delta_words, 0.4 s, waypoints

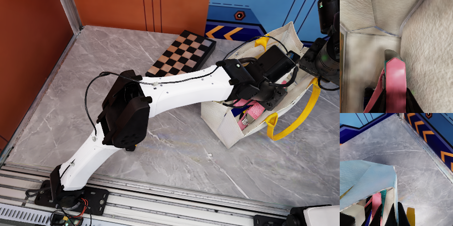R 369 406 398, 39 79 48, 73 5 -68, 4. L 300 525 423, 64 66 40, 56 -5 -83, 27. Camera 687, 0 83 56, 100 0 0

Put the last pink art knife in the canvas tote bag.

R right 0 tipaway 0 close 4 L right 0 tipaway 0 open 21
